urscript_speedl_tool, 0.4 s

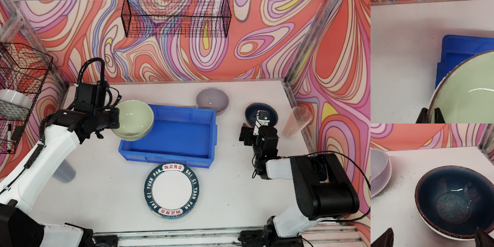R 280 759 496, 10 40 91, 99 -1 -10, 83. L -259 628 455, -1 77 64, 100 2 -1, 9. Camera 848, 0 83 56, 100 0 0

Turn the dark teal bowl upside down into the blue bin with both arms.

speedl(in_tool([0.024, -0.010, 0.019, 0.01, -0.27, -0.12]), a=5) # right
rq_move(56) # right
speedl(in_tool([-0.085, 0.096, -0.069, -0.29, -0.09, 0.31]), a=5) # left
rq_move(255) # left
